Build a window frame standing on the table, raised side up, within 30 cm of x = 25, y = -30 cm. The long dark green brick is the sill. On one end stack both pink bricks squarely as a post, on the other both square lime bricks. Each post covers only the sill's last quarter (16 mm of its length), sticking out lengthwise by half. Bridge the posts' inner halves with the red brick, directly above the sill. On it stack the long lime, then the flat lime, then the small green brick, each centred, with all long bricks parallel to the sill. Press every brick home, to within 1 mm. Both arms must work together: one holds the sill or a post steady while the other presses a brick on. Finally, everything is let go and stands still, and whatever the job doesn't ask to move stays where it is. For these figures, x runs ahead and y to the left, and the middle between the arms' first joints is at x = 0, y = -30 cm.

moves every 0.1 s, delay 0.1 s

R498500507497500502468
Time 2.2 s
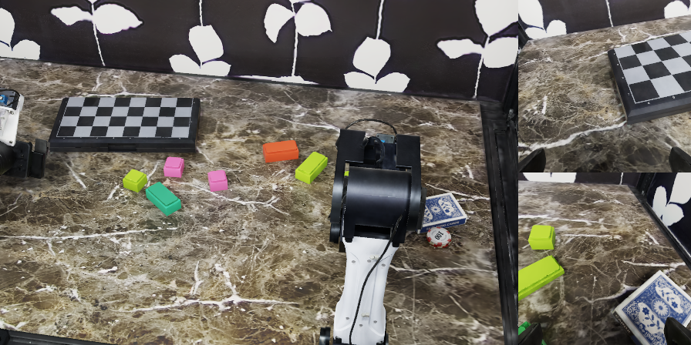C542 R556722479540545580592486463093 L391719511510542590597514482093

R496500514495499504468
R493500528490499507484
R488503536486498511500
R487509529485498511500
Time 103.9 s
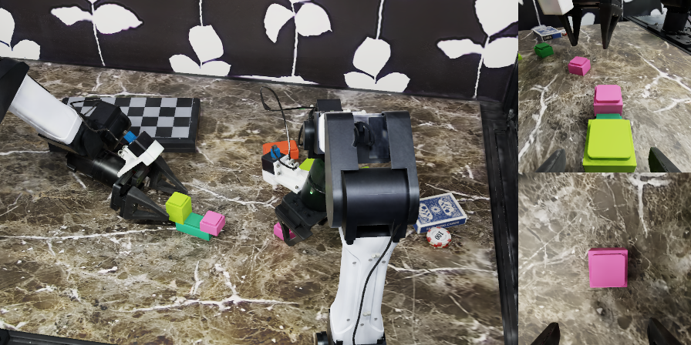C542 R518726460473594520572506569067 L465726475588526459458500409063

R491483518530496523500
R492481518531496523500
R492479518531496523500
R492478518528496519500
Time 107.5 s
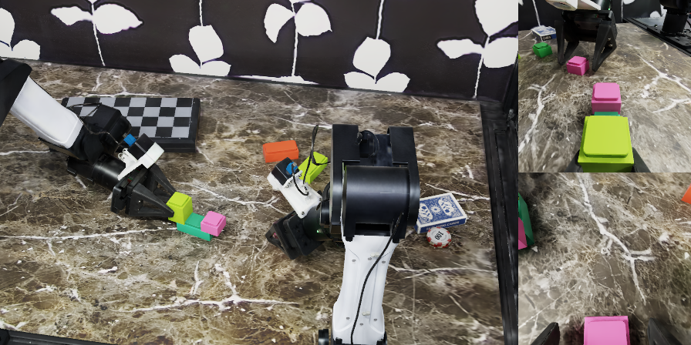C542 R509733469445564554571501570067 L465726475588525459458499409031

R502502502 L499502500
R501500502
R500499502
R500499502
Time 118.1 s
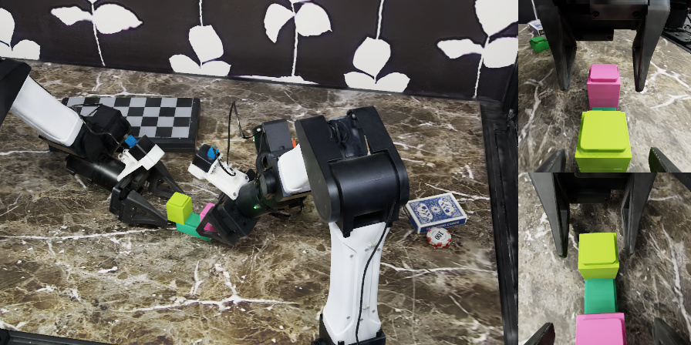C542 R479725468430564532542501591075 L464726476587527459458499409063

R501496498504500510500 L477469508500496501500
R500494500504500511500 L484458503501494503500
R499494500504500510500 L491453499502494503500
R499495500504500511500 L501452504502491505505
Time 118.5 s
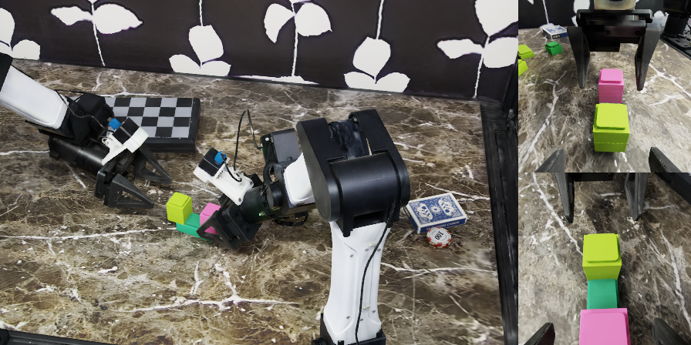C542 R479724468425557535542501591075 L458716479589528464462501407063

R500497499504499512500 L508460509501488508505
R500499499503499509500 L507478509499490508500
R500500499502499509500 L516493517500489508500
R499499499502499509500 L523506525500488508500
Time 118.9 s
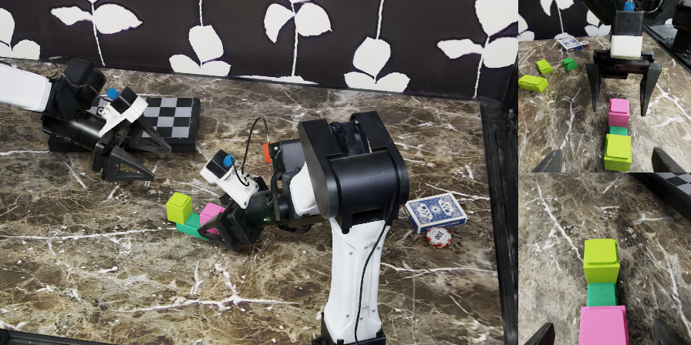C542 R479724468421549537542500591075 L460706481590531471470498405067

R500501499502500509500 L529509531502488508500
R501503498502500509500 L532512536503487507500
R501502498502500509500 L534512541503486507500
R501501499503500509500 L534512543504486507500
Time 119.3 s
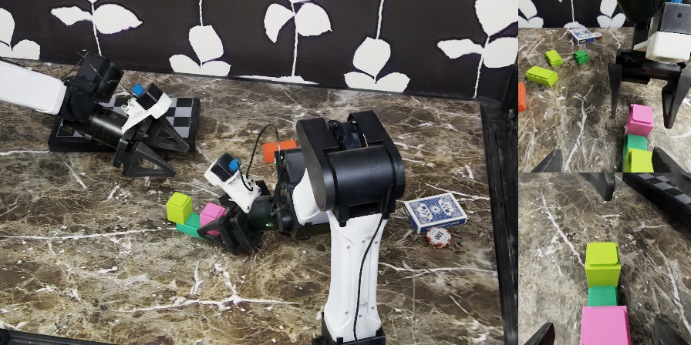C542 R479725467417542538542500591075 L470710487590538477478495403067

R501499500502500507500 L525507535504488505500
R501499500502500507500 L524507534504488504500
R501499499502500507500 L526508535504487505500
R502502498501500507500 L533510540504487505500
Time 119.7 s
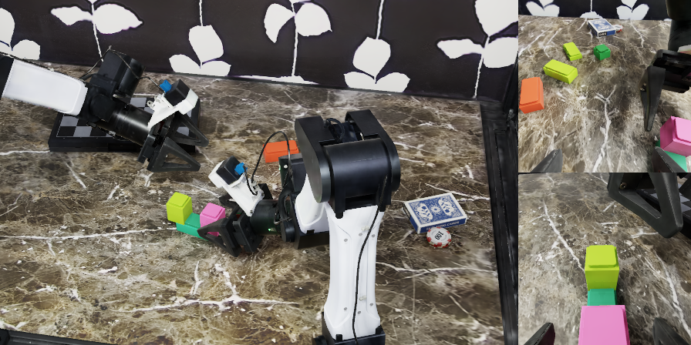C542 R479724468415535540542499591075 L478713495589542485486495401067

R501502497500500506500 L525508532504489504500
R501500499501500506500 L524508532504488504500
R502501499501500506500 L525509534503487505500
R502503498501500506500 L532509541504487505500
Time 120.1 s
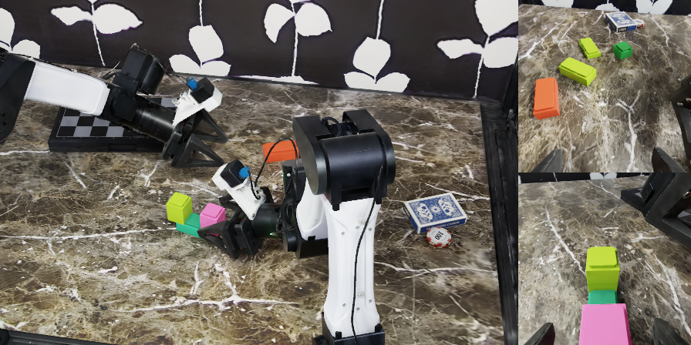C542 R479725468413530540542499591075 L486716502588546492493495400067

R502503497500500504500 L524507532504489504500
R502501498500500503500 L521509527502489505500
R502499499 L518510526501489505500
R502501498 L520508529502489504500
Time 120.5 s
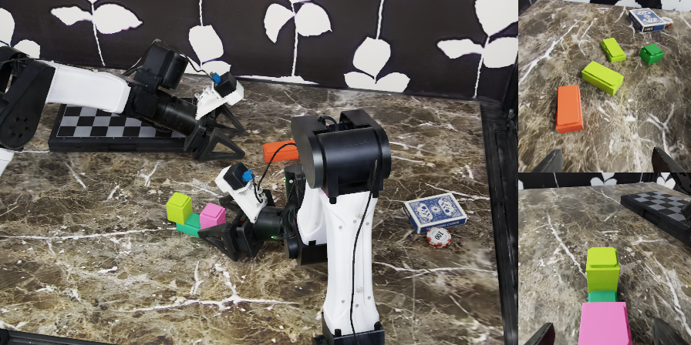C542 R479724468412526540541498591075 L495718510587549498500497400067

R502503497 L517510525502490504500
R502504497497500501500 L513509520501491504500
R501504498 L509507517501492504500
R501503499 L508505516501493503500
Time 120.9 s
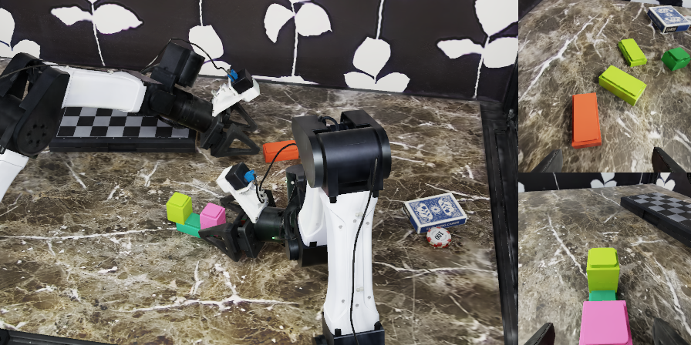C542 R480725467412526540542500591075 L500721514586552503505497400067

L507504515502493503500
L507504515502494502500
L507505514502494502500
L508505514502494502500
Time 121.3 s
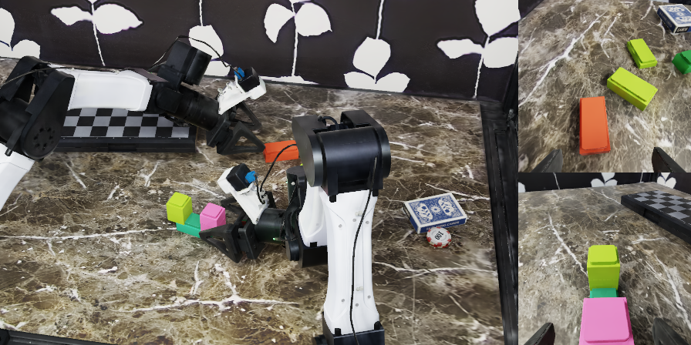C542 R480725467412526540541501591075 L502722516585553505508497400067

L507505513502494502500
L505503511502495502500
L503502510502495501500
L502501509502496501500
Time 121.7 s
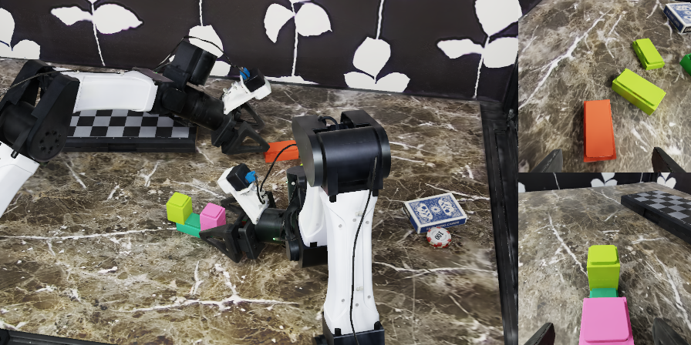C542 R480725467412526540542501591075 L503723517584554506509496401067

L501501509503496501500
L502501509503496501500
L502501509503496500500
L502500508502497500500
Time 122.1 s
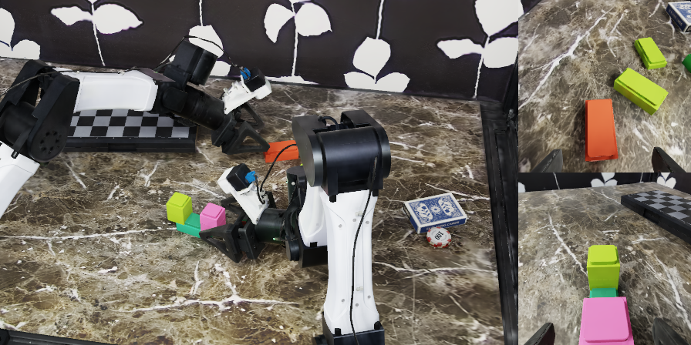C542 R480725467412526540542501591075 L503723518583555507511497401067

L502499506502498499500
L502498504
L501497502
L501498501
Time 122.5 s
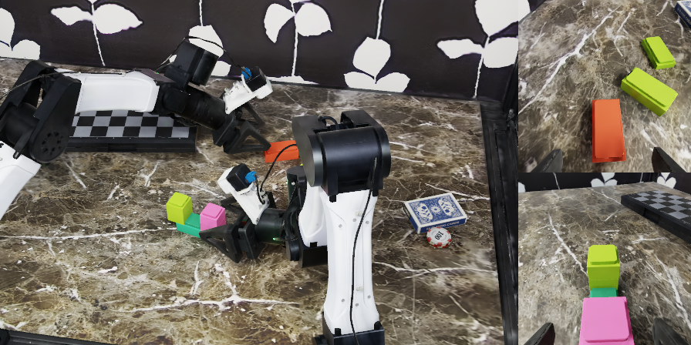C542 R480725467412526540542501591075 L503723520583555510513498401067

hold
hold
hold
hold
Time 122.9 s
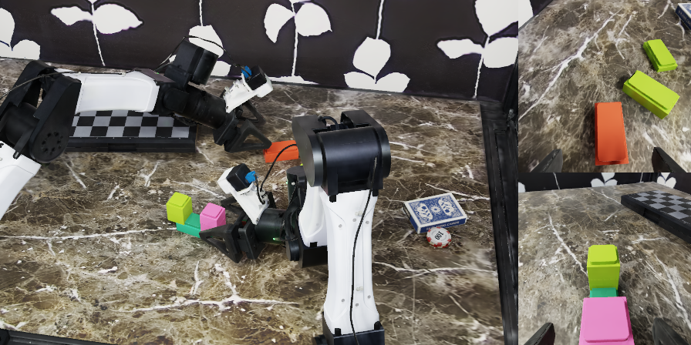C542 R480725467412526540542501591075 L503723520583554510513499401067

L499501498
L499501498
hold
L499501498
L499501498
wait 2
L500498500
R500500500500500500460 L509505500500498500500
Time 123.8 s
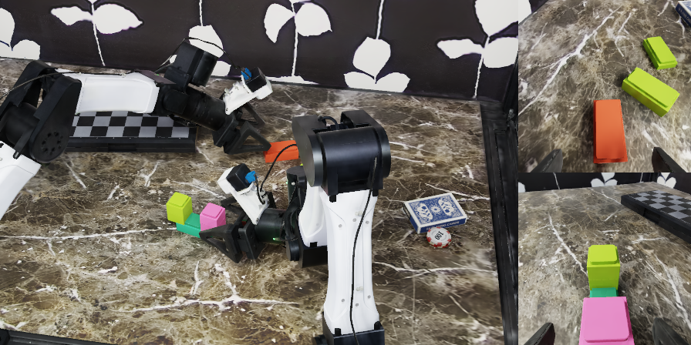C542 R480725467412526540542501591075 L503724520583555510513498401067

R500500500500500500460 L515512499
R500500500500500500460 L519517500501496500500
R500500500500500500464 L518519502501496500500
R500500500500500500469 L514516506501496500500
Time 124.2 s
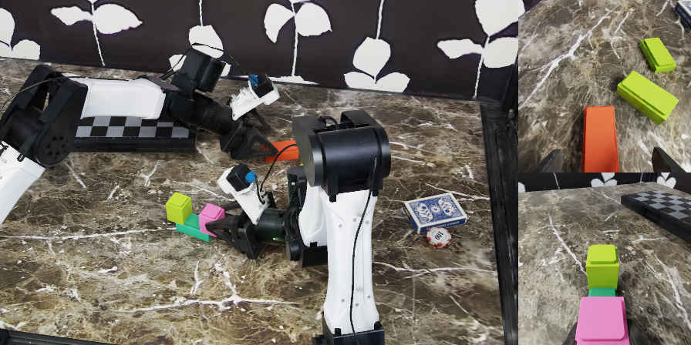C542 R480725467412526540542501591031 L508728517583555510513497401067

R500500500500500500469 L510510510502496500500
R500500500500500500469 L509504512503497499500
L507504511502497499500
L506505510502497499500
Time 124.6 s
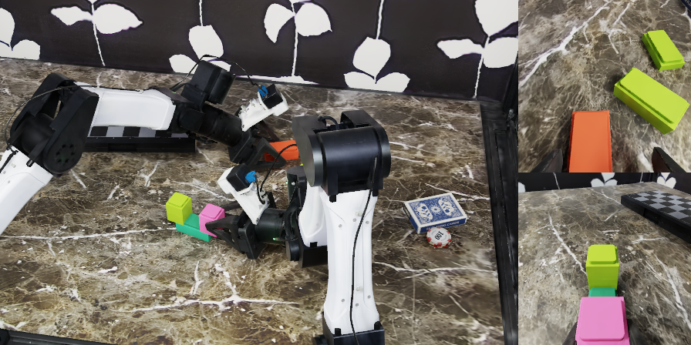C542 R480725467412526540542501591031 L511731517583555511515497401067

R500501500 L505508509
R500502500499500499490 L505509508
L504506508
L504503507
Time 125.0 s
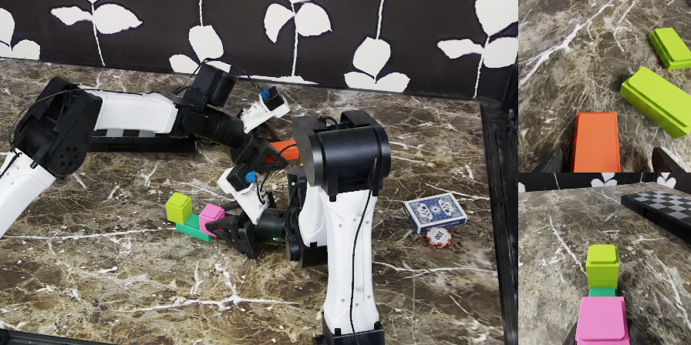C542 R480725467412526540541501591031 L511734518583555511516497401067

L503500506
L503500506
L503500506
L502501505
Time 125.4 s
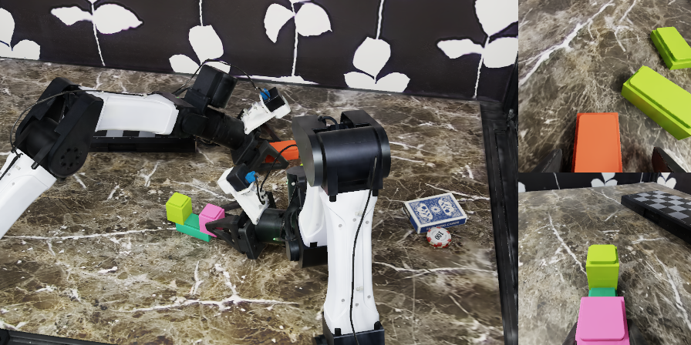C542 R480725467412526540541501591031 L511734519583555512516498401067

L502501504
L501501503
L501500502
hold
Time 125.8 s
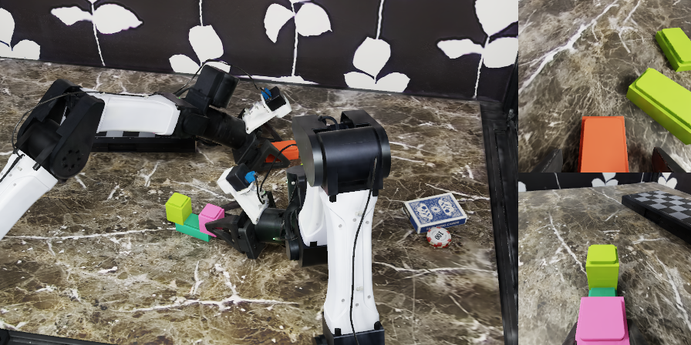C542 R479725467412526539541501591031 L512734520583554514517499401067

hold
hold
L500499500500501500460
L500500499500501500460
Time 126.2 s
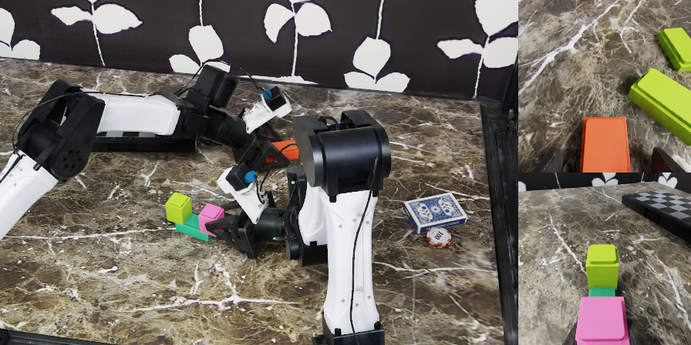C542 R479725467412526539541501591031 L512734520583554514517499402049

L499500499500501500460
L499502498499501501469
L499502498499500501470
L499502499499500501470
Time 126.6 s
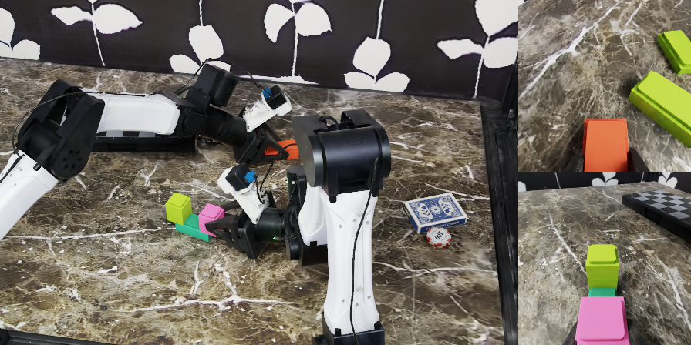C542 R479725467412526539541501591031 L512734520583554514517499402031

L499501499
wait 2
L499495499
L498489498
L490478488500504500490
L481467479500507500490
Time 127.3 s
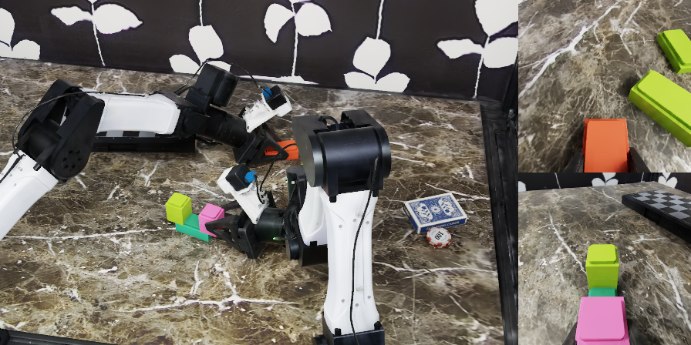C542 R479725467412526539541501591031 L512734520583555513517499401031

L473463469500510500490
L472460466502513499490
L472457468504514496490
L477461478504511495490
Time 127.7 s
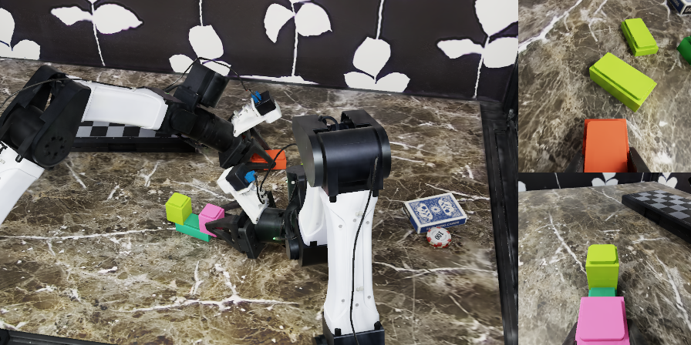C542 R480725467412526539541501591031 L504729508581558503506495400031

L475463478504511495490
L474465475504512496490
L470465468504513496490
L476466474504511496490
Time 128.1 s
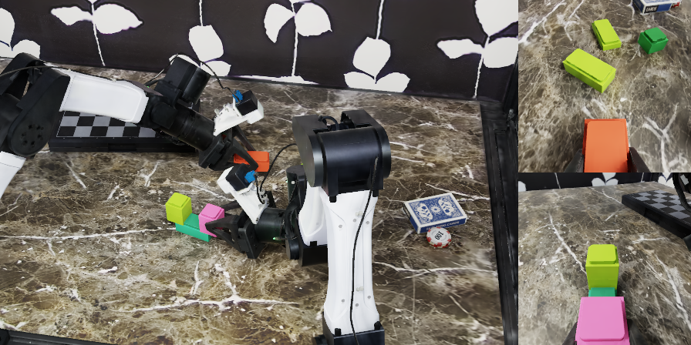C542 R480725467412526539541501591031 L496724501582557495497495400031

L475465473504511495490
L474466471504512495490
L468469466503513496490
L474471472503512496490
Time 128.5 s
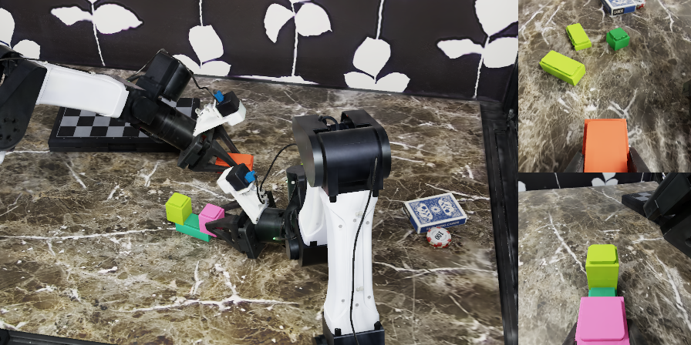C542 R480725467412526539541501591031 L489718492582556487487497401031

L474470471503512496490
L472472468502513496490
L466473462501513497490
L471474468501511497490
